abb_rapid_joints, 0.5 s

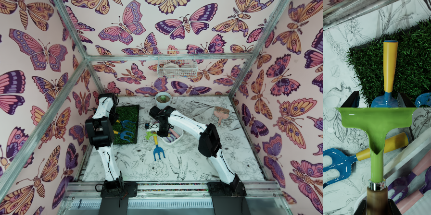R joints 50 132 123 -76 -1 -32, 302 58 106, 3 10 -99, 99 -14 1, 22. L joints 9 123 109 -85 -18 -63, 366 415 117, -20 28 -94, 92 -28 -28, 43. Camera -121 56 905, 63 1 -77, -1 -100 -1
T_ROB_R: MoveAbsJ [49.9,131.8,123.1,-75.6,-1.5,-32.1], vmax, fine, tool0;
T_ROB_R: g_MoveTo 22.5;
T_ROB_L: MoveAbsJ [9.0,123.0,108.8,-84.7,-17.9,-63.1], vmax, fine, tool0;
T_ROB_L: g_MoveTo 43.3;

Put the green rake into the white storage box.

T_ROB_R: MoveAbsJ [44.3,125.7,116.1,-68.4,0.5,-11.1], vmax, fine, tool0;
T_ROB_R: g_MoveTo 0.0;
T_ROB_L: g_MoveTo 43.1;
